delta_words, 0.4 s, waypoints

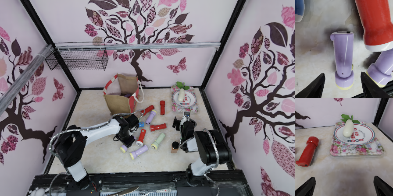R 236 824 493, 7 34 94, 100 3 -8, 93. L -147 850 340, -1 100 -1, 77 0 -64, 62. Camera 913, -1 77 64, 100 1 0

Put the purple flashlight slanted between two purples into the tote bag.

L right 2 down 49 ccw 1 close 1
